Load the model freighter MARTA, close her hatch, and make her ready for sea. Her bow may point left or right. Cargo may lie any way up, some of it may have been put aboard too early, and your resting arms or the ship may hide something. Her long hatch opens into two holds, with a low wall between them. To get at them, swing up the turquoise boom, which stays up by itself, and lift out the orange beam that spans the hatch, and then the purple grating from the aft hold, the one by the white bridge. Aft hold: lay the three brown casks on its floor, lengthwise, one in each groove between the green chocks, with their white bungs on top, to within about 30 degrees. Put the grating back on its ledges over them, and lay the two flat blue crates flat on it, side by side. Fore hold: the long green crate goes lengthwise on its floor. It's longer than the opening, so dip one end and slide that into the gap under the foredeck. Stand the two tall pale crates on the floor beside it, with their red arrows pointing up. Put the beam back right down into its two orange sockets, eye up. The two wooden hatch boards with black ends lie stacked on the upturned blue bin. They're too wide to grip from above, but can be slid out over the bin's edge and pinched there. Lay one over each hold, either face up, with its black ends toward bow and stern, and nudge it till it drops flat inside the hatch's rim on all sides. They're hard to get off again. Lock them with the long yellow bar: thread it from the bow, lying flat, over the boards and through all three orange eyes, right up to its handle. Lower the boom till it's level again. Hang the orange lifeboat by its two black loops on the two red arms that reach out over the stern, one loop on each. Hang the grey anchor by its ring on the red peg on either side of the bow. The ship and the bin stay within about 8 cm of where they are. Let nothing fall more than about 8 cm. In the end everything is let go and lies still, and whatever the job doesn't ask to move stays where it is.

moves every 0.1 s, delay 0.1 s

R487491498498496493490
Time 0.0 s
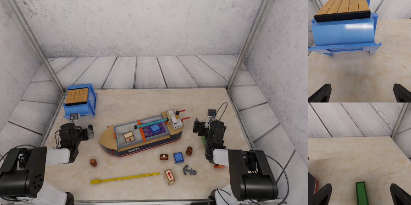C549 R565689383506532594600500493093 L399699381487545588599506511092

R475482495496492486490
R465473493495488480485
R465467493496487477489
R468474492494488475484
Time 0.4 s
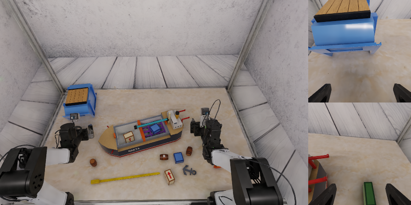C549 R554681382499533595599486506074 L399699381487545588599506511092

R469484489492488473490
R469491489492488472485
R470493489494488472490
R470495490496488473484
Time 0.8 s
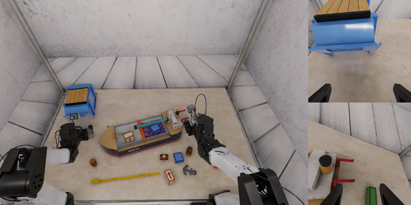C549 R542677379493538592591464522055 L399699381487545588599506511092

R471495491497488474489
R470493492499488474492
R470492493500487475500
R470494493501487475500
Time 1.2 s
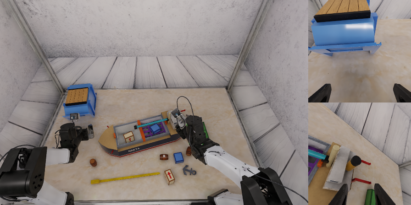C549 R530676375488542590575444536042 L399699381487545588599506511092

R470497494500487475500
R469497494501487474500
R469496495502486474500
R470496495503486475500
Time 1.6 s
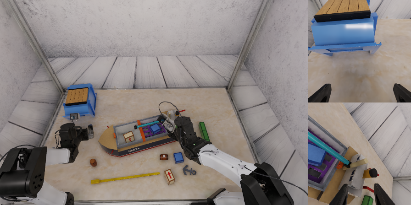C549 R518676373483545588553429547042 L399699381487545588599506511092

R470498495503486475500
R469501495504486475500
R468503495504486475500
R469504496504487477500
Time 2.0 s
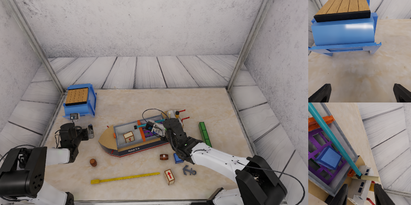C549 R508678370479548585527419552042 L399699381487545588599506511092

R472502497505488480500
R479499498505491484500
R483498499505492487500
R484495500505494489500
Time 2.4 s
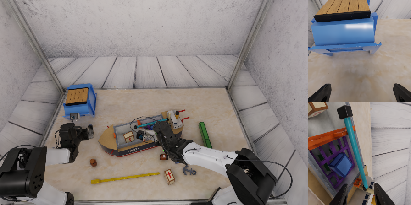C549 R500682368477550583505415552042 L399699381487545588599506511092

R485494501504494491500
R486493501504495493500
R489493502504496494500
R489494501503497494500
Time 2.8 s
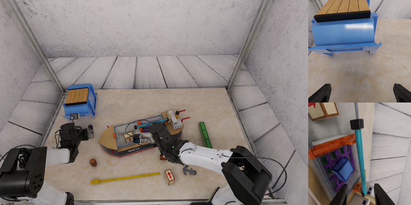C549 R496682367475550583495414551042 L399699381487545588599506511092

R491494502503498496500
R491494502503498496500
R491495501503497496500
R492494502503498497500
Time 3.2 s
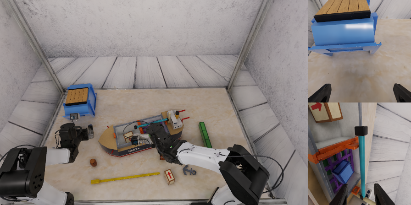C549 R494683367475550583490414549042 L399699381487545588599506511092

R494493502503499498500
R496491503
R496491503
R496491503
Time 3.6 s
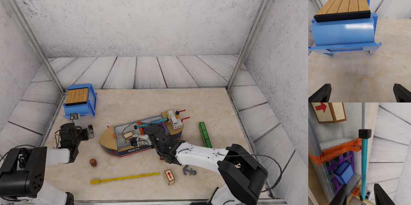C549 R493683366475550583487414549042 L399699381487545588599506511092

R496492503
R497494502
R499497501
hold
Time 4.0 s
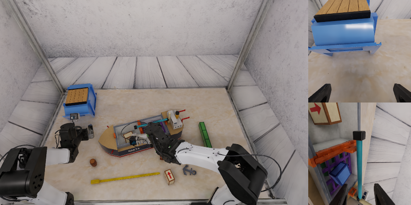C549 R492681367475549584488413547042 L399699381487545588599506511092

hold
hold
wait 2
R496504509500499501500
R492507518
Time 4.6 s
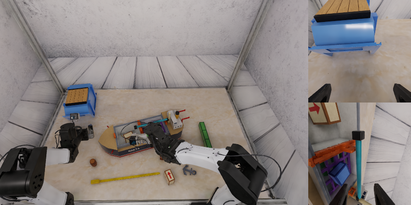C549 R492681367475548584487412547042 L399699381487545588599506511092

R491512524
R493513526
R496509522
R496506517
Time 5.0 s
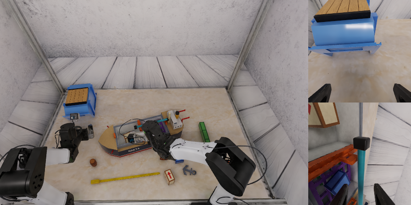C549 R490686374476550583486413548042 L399699381487545588599506511092

R497501511
R498499508
R500499505
R500500504
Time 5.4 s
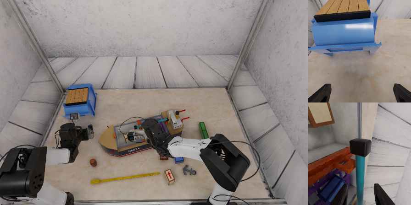C549 R489687376475548584487412546042 L399699381487545588599506511092

R501501503499500501467
R501501502499500501467
R501501502499500500483
R501499503
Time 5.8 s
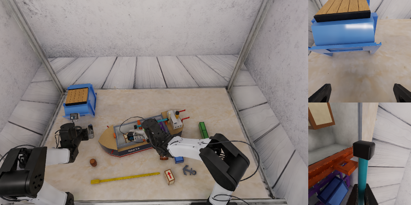C549 R488687376474549583487413547011 L399699381487545588599506511092

R501499503
R501498503
R501495502499500505500
R500492502498500509500
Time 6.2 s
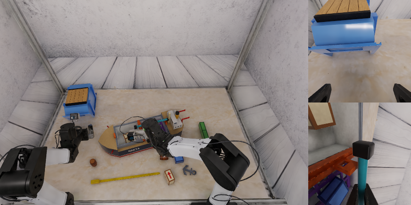C549 R488688376474550583486413548011 L399699381487545588599506511092

R501485502497500515500
R502479502495501521500
R503472501494501527500
R505468502494502530500
